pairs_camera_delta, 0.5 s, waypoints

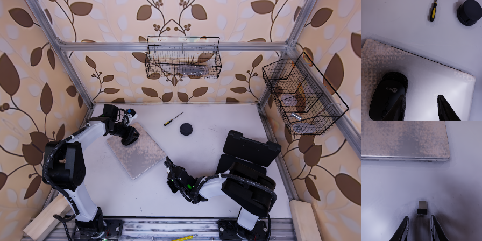R -47 273 900, -46 -1 89, 77 -51 40, 25. L -245 69 962, 46 23 86, 82 27 -51, 39. Camera 893, -1 -63 -77

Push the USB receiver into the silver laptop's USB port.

R: position x=+0 y=+0 z=+0 grip=+1 | L: position x=+30 y=+12 z=+0 rotation rx=-16.4 ry=-20.7 rz=+5.9 grip=-39
